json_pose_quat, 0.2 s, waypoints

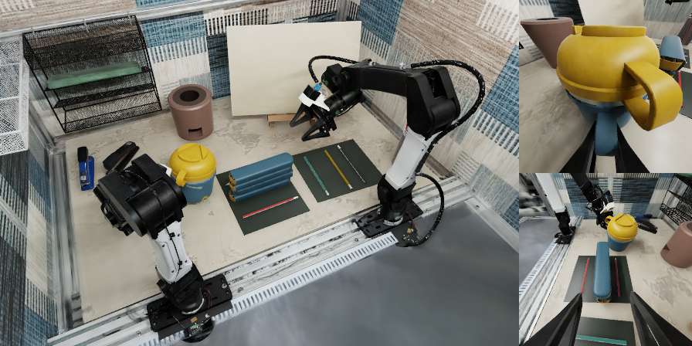R 267 -135 190, 0 90 -43, 100 0 0, 66. L 296 249 72, 49 -79 -37, -85 -53 -1, 19. Camera -382 294 851, 61 -28 -74, -42 -91 0
{"right": {"position": [0.267, -0.135, 0.190], "rotation": [0.376, -0.597, -0.600, -0.377], "gripper": 0.066}, "left": {"position": [0.296, 0.249, 0.072], "rotation": [0.270, 0.721, -0.405, 0.493], "gripper": 0.019}}

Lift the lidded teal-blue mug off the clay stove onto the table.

{"right": {"rotation": [0.375, -0.597, -0.601, -0.377]}, "left": {"position": [0.285, 0.240, 0.066], "rotation": [0.302, 0.699, -0.408, 0.504], "gripper": 0.000}}
